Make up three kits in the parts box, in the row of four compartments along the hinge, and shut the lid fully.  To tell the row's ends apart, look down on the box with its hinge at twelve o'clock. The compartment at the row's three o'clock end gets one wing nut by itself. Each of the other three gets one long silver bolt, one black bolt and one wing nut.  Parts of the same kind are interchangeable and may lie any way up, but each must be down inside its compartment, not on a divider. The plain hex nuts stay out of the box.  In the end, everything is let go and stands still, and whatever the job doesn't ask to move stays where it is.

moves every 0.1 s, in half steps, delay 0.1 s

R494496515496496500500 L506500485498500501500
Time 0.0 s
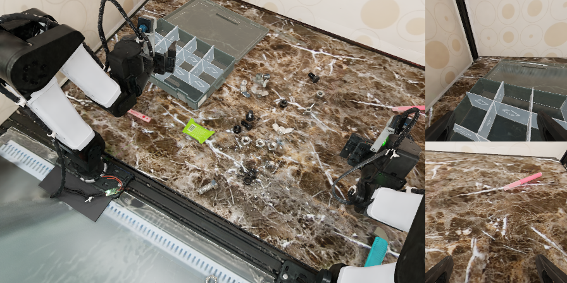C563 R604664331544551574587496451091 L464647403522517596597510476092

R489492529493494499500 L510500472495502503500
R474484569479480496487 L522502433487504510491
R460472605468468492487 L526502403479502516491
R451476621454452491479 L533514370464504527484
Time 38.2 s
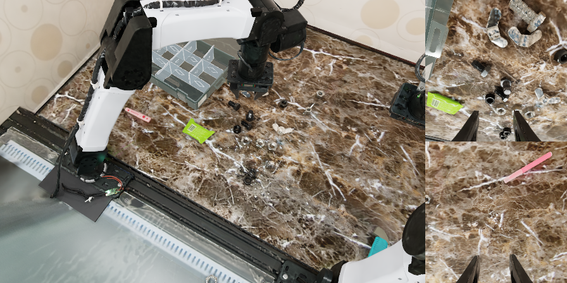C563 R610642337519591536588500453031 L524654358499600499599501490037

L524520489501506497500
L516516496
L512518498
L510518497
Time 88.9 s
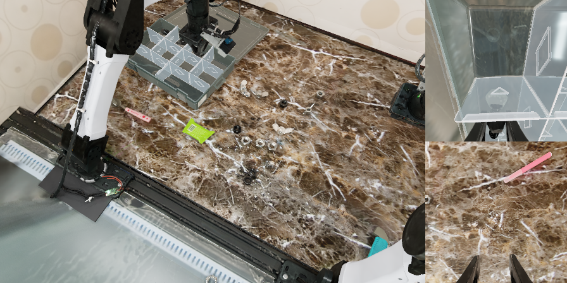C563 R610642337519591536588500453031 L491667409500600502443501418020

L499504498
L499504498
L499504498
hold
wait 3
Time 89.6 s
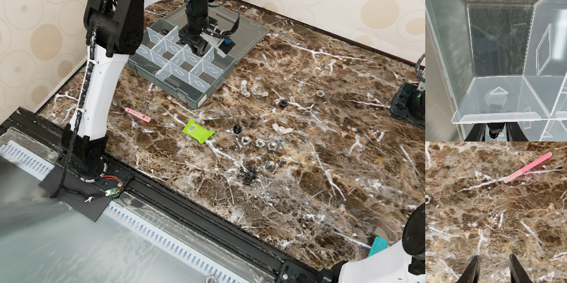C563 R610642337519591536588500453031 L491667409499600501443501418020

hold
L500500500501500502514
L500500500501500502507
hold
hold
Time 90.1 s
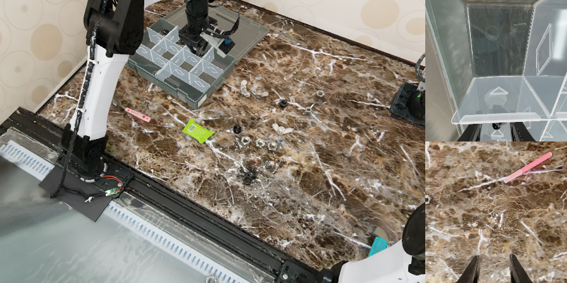C563 R610642337519591536588500453031 L491667409499600501443501418028

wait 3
L501486502
L501474502
L502438503
L504404503
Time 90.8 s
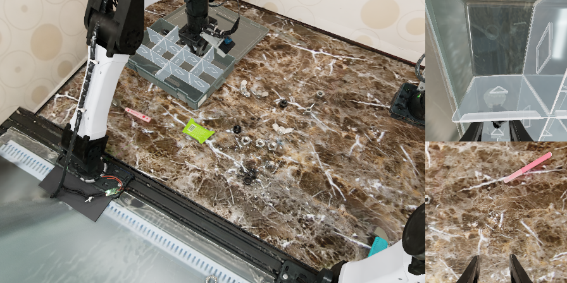C563 R610642337519591536588500453031 L491666410499600501443500418027

L516392487500494496500
L524396466496488497500
L548430434489480497507
L577450412487474493507
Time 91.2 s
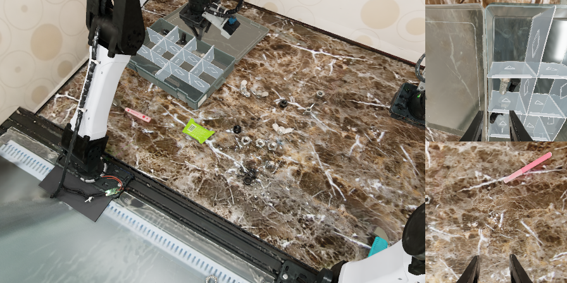C563 R610642337519591536588500453031 L495650411502600506445506417028

L599484395483466491511
L613504394483460486507
L618526400486452483508
L619542406487448480500
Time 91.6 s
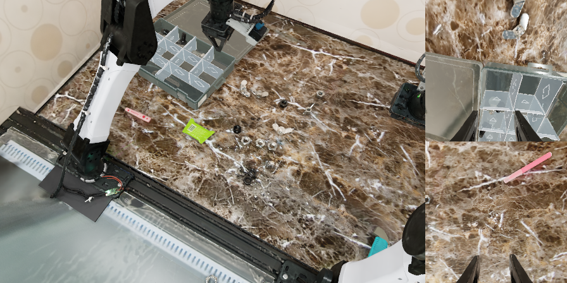C563 R610642337519591536588500453031 L510648395504600501455503411040

L611548420489452481500
L609536437495456478500
L595526456497464479500
L579528465497470483500
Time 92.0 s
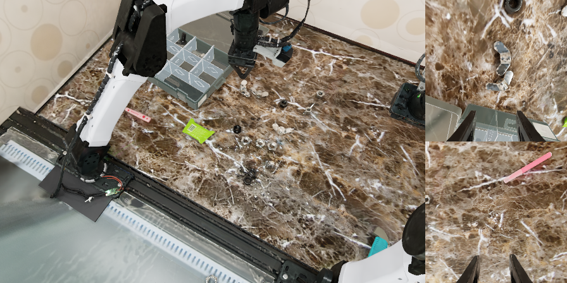C563 R610642337519591536588500453031 L525656381509600498471500404043

L558524477496478489500
L543516483497484490500
L529504491498490492500
L521492497500492491500
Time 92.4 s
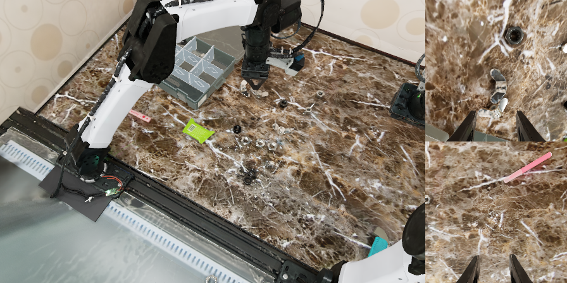C563 R610642337519591536588500453031 L532662377511599497480500402043

L517490497500496491500
L517490497500496491500
L514490497498498492500
L513490495499498494500
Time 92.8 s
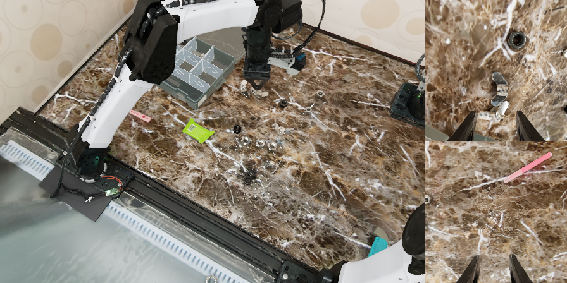C563 R610642337519591536588500453031 L533662377513599498482500402043

L511490496
L510490497
L508490498
L505492502
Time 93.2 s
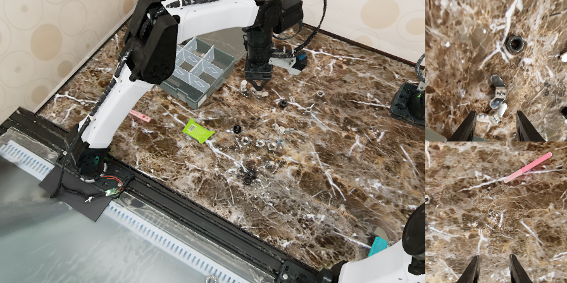C563 R610642337519591536588500453031 L534662376514599497483499401043

L504492503
L502492503
L502492503
L502492503
L501492502
L501496502
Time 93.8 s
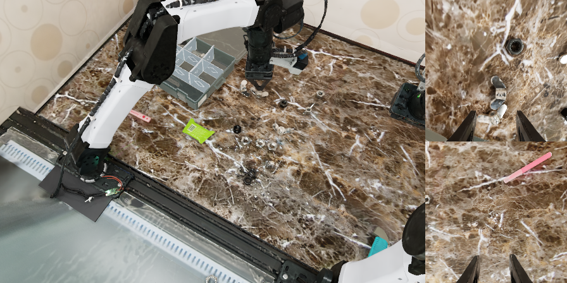C563 R610642337519591536588500453031 L535661377515599497483500401043

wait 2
L497510499
L497524499500504500500
L498546497
L495562496500508500500
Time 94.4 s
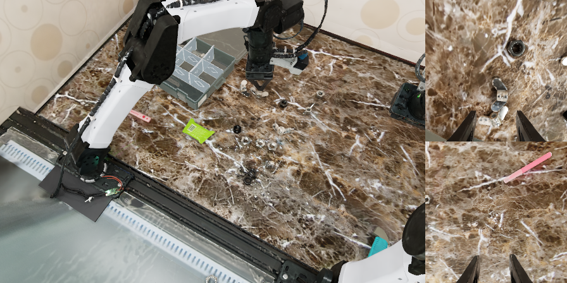C563 R610642337519591536588500453031 L535663377515599497483500401043

L498558497500508500500
L503548498501506497500
L507532501503506496500
L502530499
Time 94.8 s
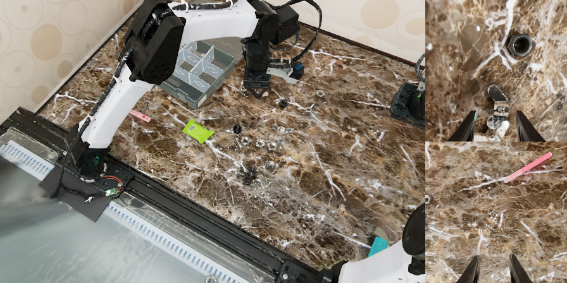C563 R610642337519591536588500453031 L535670376515599497482500402043

L498524497
L497520495
L494518494
L492516493
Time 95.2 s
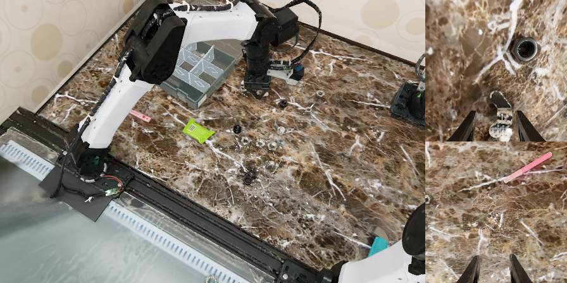C563 R610642337519591536588500453031 L536672377516599498481501402043

L492516493
L491518491
L492514493
L495508496
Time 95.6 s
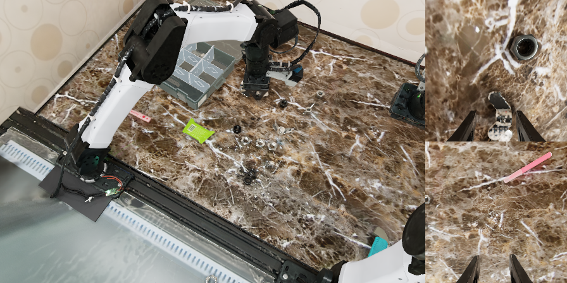C563 R610642337519591536588500453031 L535673376516599497480501402043

hold
hold
hold
L502500499499500498465
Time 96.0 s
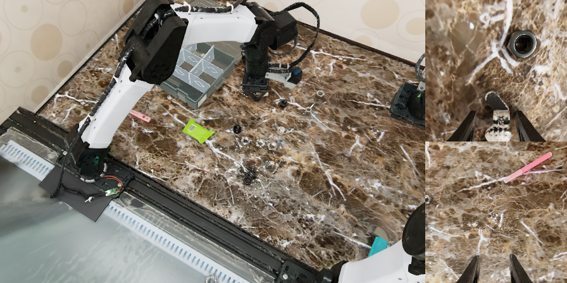C563 R610642337519591536588500453031 L534674376515599497479500402043

L502500499499498498465
L500500500500498500481
L498502501500498500490
L498502501500498500490
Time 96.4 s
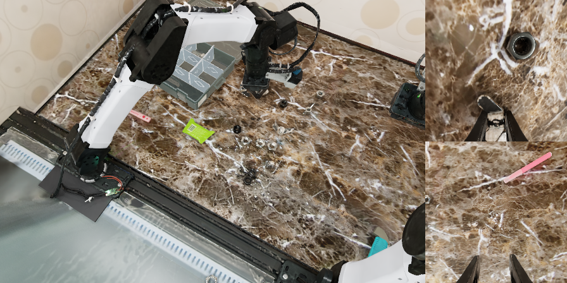C563 R610642337519591536588500453031 L535674376515599497479500402019

L498502501500498500490
L498488501
L498474501
L498434501498492501490
L497394502498484501490
L486366512497464502490
L469366517492446507490
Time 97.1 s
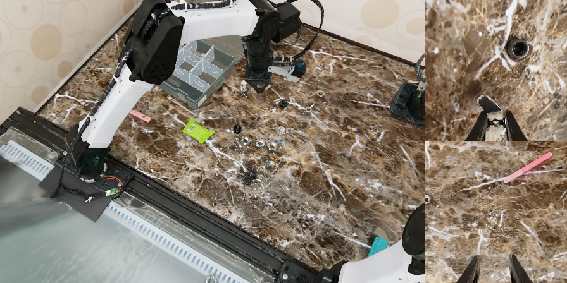C563 R610642337519591536588500453031 L536665377517599498483501402019

L437392526489430513490
L417416537486420517490
L393454550484410520490
L389462559486404517490
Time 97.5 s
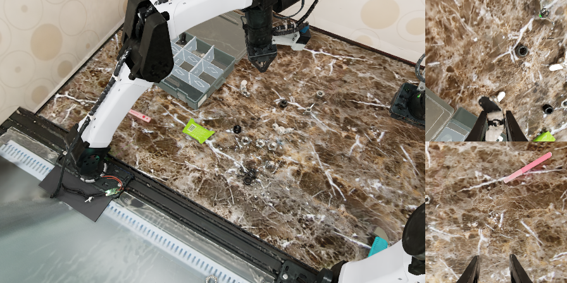C563 R610642337519591536588500453031 L532649380517599499512497401019

L393468562490400515490
L397464562494398510490
L403464561498398508490
L405472560498398508490
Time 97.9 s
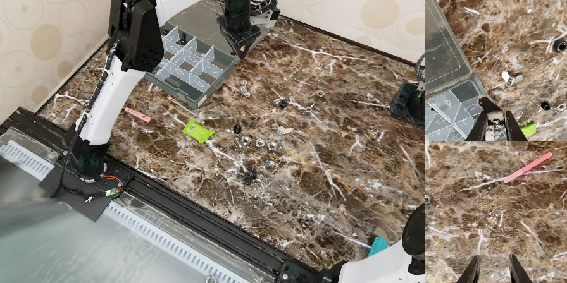C563 R610642337519591536588500453031 L518647390511599498556492418019

L408478560498396505490
L408484560498396505490
L409486562501396506490
L413484566505396504490
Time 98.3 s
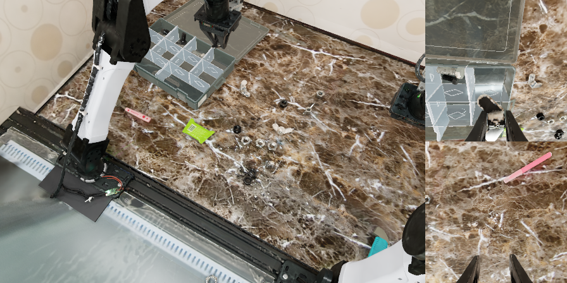C563 R610642337519591536588500453031 L505648398508600498589492454019

L412486565506396503490
L410488564506394503490
L407490568508394502490
L405490571509394504490
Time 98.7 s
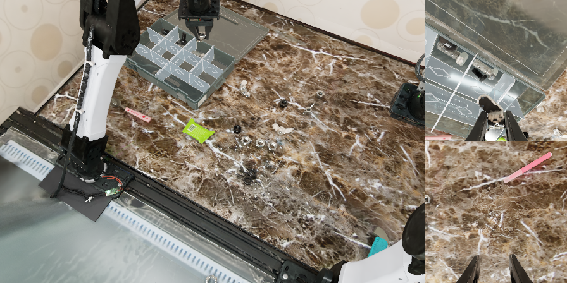C563 R610642337519591536588500453031 L493649407506600500600494503019

L400494572511396503490
L397496573511398503490
L397502571508408502490
L401502569508416502490
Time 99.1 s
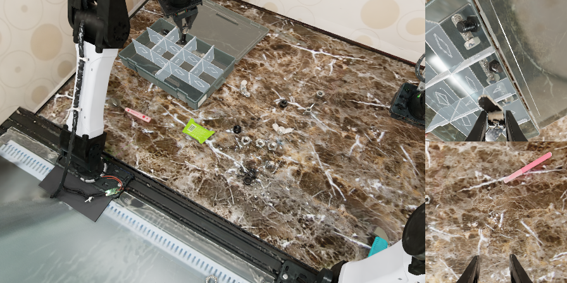C563 R610642337519591536588500453031 L480651418505600504587494550019

L411508563506430503490
L422512557505442504490
L443514545503458505490
L454512532501470506490
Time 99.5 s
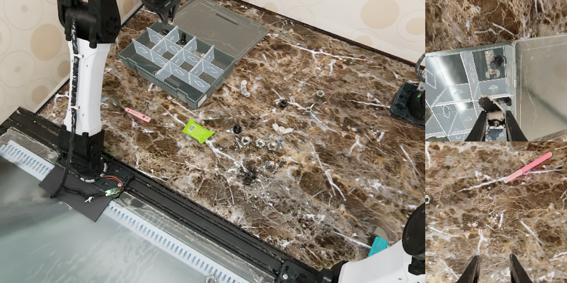C563 R610642337519591536588500453031 L468652427504600508565491575019

L468506520502482508490
L476502514502488508490
L479500512502492508490
L478500510501492506490
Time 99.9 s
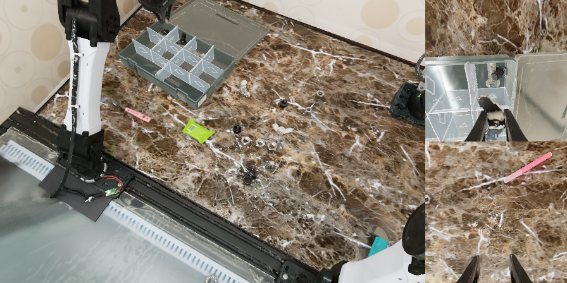C563 R610642337519591536588500453031 L466653429504600509560491580019

L478500510501494506490
L478502510501494506490
L482502508499494507490
L487502505498496505490
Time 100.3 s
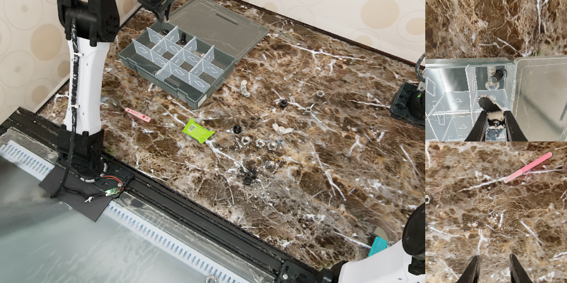C563 R610642337519591536588500453031 L464652430502599510558491581019

L493504499
L496502493
L497500495
L500500496
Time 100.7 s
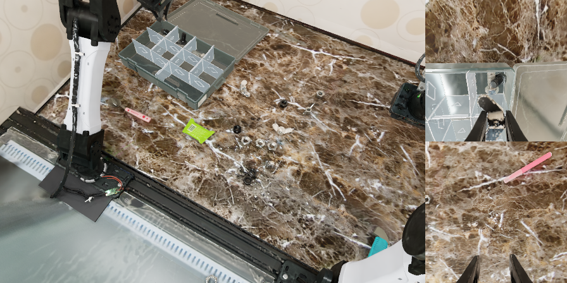C563 R610642337519591536588500453031 L463653431500599510557492581019

hold
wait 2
L497510499
L493522499
L492542498
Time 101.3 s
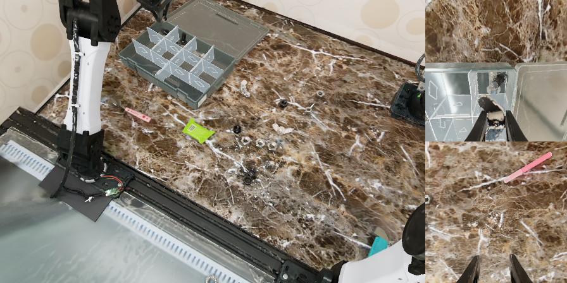C563 R610642337519591536588500453031 L463654430500600509557493582019

L496550500
L501540506508502498490
L506528510510502497490
L507510512511502496490
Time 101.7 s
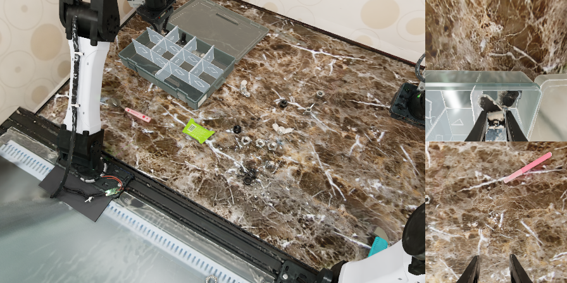C563 R610642337519591536588500453031 L461664428498600504557497582019

L507498512511502496490
L505492509510502497490
L505490509510502497490
L505490509508502498490
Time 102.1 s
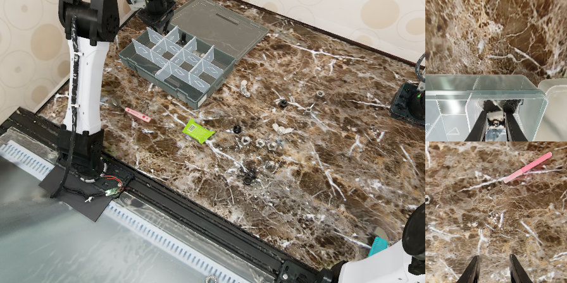C563 R610642337519591536588500453031 L461666429499600505557496582019

L505490509508502498490
L505490509508502498490
L505490509508502498490
L505490509508502498490
L505490509508502498490
L505490509506502499490
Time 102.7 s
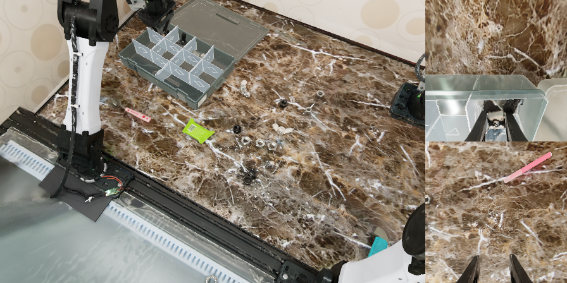C563 R610642337519591536588500453031 L461666429499600506557495582019

L505492509
L504492503
L502494495
L500494491
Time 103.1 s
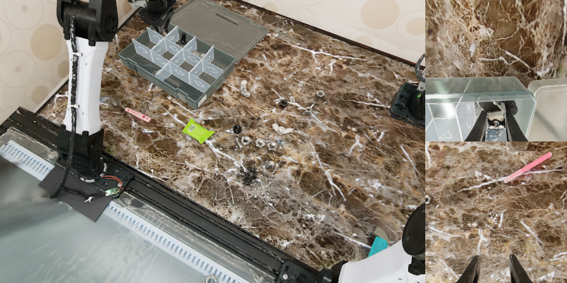C563 R610642337519591536588500453031 L462666431500599510557491582019

L500494491
L500494491
L499494494
L500494496
L500494500
L501496502
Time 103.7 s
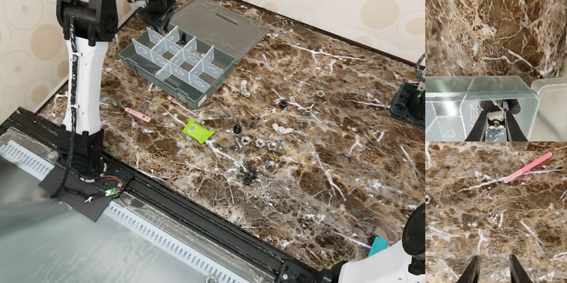C563 R610642337519591536588500453031 L462665430500600509557493582019

L502498503
hold
hold
hold
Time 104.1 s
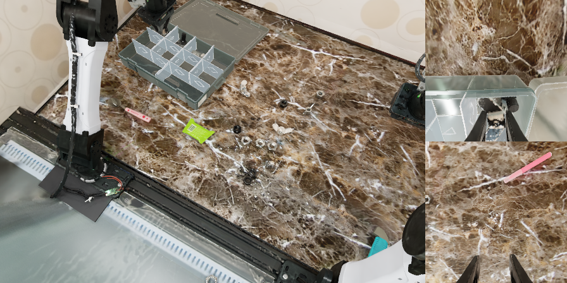C563 R610642337519591536588500453031 L462665430500600510557492582019

hold
hold
L500502500500500500514
L500502500500500500507
hold
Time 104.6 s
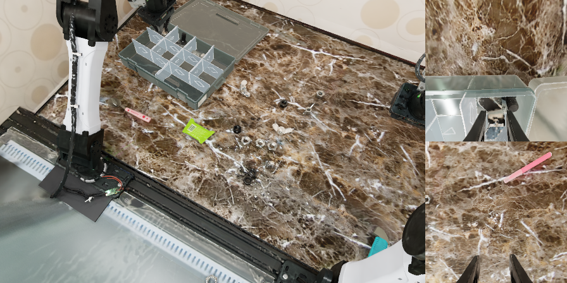C563 R610642337519591536588500453031 L462665430500600510557492582025

hold
hold
hold
hold
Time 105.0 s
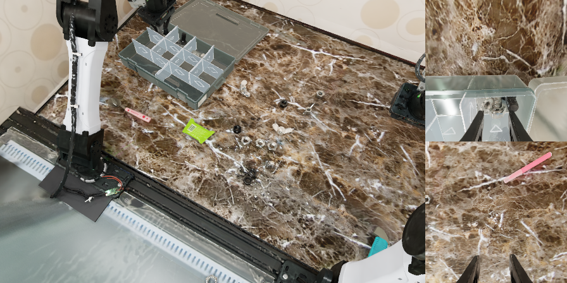C563 R610642337519591536588500453031 L462664430500600510557492582026

L499488498
L499474498
L503440496
L505414493500504500500
L532412466501512502500
L557426438500520504500
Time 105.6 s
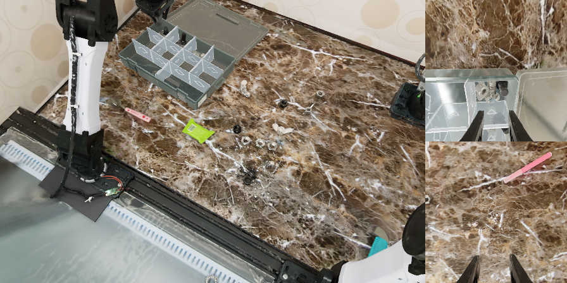C563 R610642337519591536588500453031 L462655432501599513557489581026

L595454404500532509508
L617474389502538512508
L622504386506542515510
L622520398510542515506
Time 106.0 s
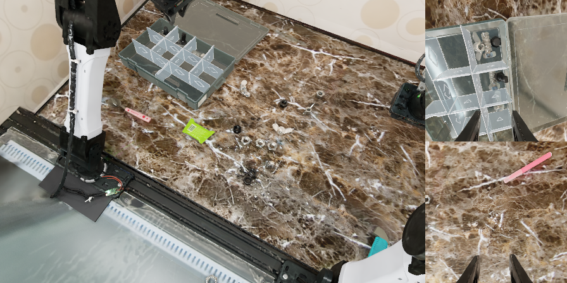C563 R610642337519591536588500453031 L479645417500599515572490568034

L619536409516542516508
L619542418518542515505
L618548421519540514500
L618550423519538514500
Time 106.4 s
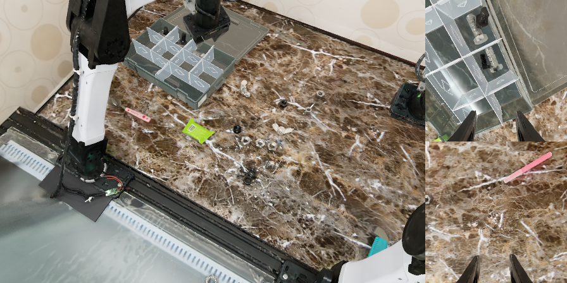C563 R610642337519591536588500453031 L500648398496598520589494545043

L603556434517530514500
L591566442513522516500
L571570458508514514500
L561562470509508511500
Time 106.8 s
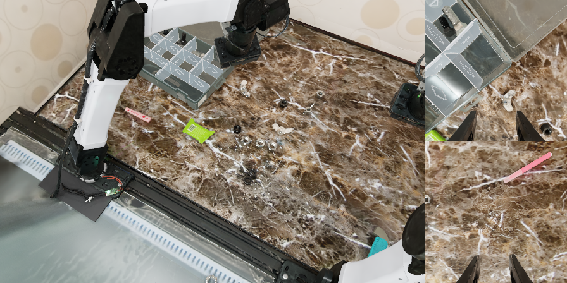C563 R610642337519591536588500453031 L517653383497596528597496524043

L542544486507502508500
L531534494505498504500
L514530501503496505500
L503530501501496506500
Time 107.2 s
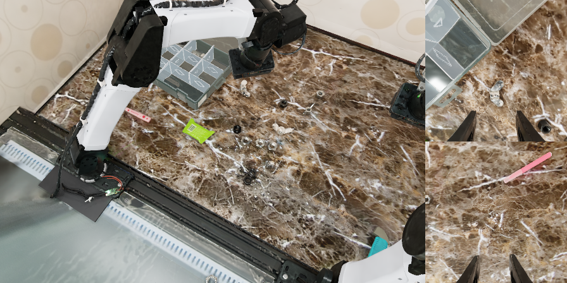C563 R610642337519591536588500453031 L525656380496595531598497520043

L499532503501496506500
L498532501501496506500
L498532501499496507500
L500532500499496507500
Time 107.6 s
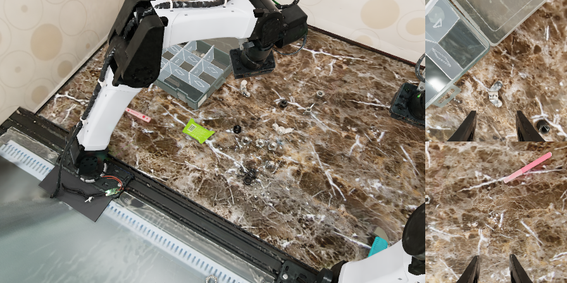C563 R610642337519591536588500453031 L525656380496595532598497521043

L500530500498498505500
L500518500
hold
hold
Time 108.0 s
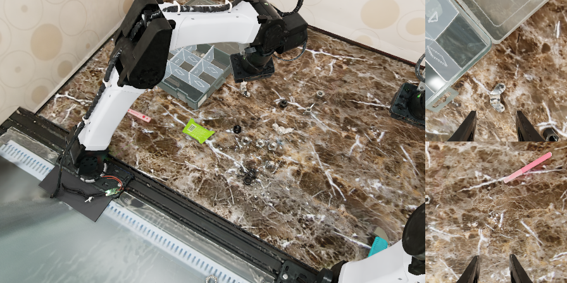C563 R610642337519591536588500453031 L524660380493595531598500522043

hold
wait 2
L500512500
L500524500
L499546498
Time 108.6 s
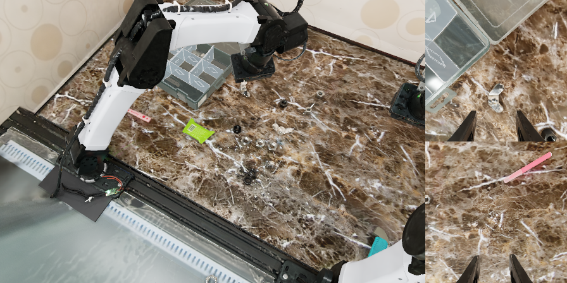C563 R610642337519591536588500453031 L525661380494595532598499522043

L501562497
L503562498
L507558501
L507546501
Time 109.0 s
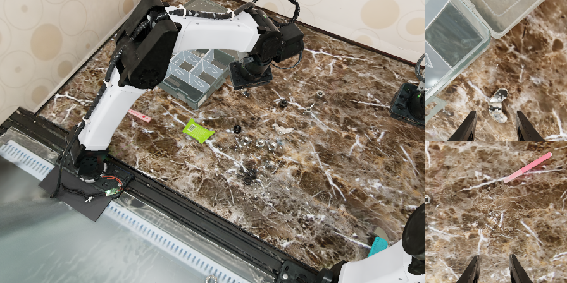C563 R610642337519591536588500453031 L524668380493595531598500522043

L504534500
L502522499
L499516498
L498514497
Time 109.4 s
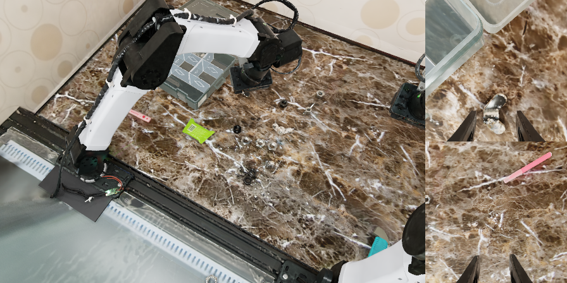C563 R610642337519591536588500453031 L525672380494595532598498522043

L496514497
L495514496
L495512496
L496510497
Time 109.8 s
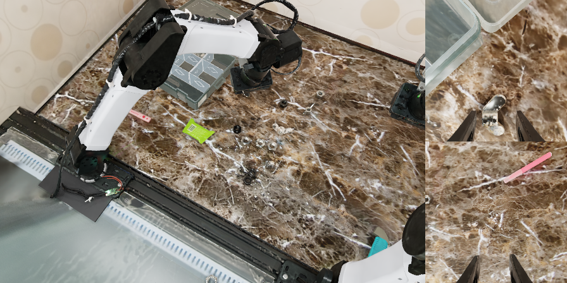C563 R610642337519591536588500453031 L525673380494595532598498522043

L497504499
hold
hold
hold
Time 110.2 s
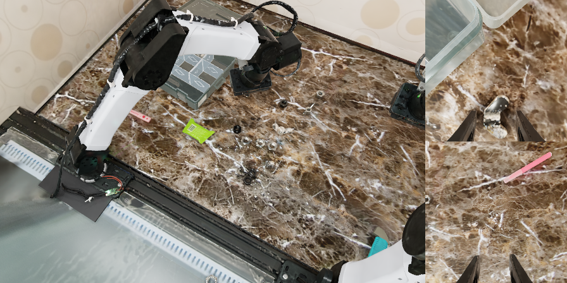C563 R610642337519591536588500453031 L525674380493595531598500522043

hold
L500498500500500500465
L500498500500500500465
L500498500500500500482
L502500499500500500490
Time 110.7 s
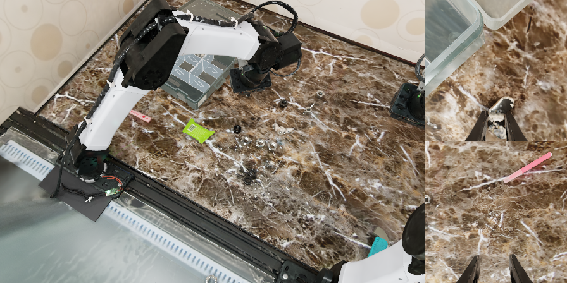C563 R610642337519591536588500453031 L525674380493595532598500522019

L502500499500500500491
L502500499500500500491
L502486499
L502474499
